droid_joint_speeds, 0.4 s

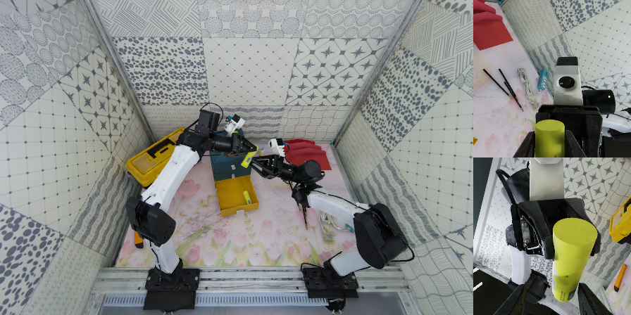R joints 27 88 51 63 -51 89, 308 -2 365, 16 95 26, 38 19 -91, 46. L joints -24 102 110 -46 54 -27, 358 4 375, 8 -94 -35, -46 -34 82, 24. Camera -110 63 901, 63 -1 -77, -1 -100 0

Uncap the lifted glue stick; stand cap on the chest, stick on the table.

[0.02, 0.00, 0.01, -0.02, 0.03, -0.02, 0.48, 0.01, 0.01, 0.02, -0.02, 0.01, 0.02, 1.00]
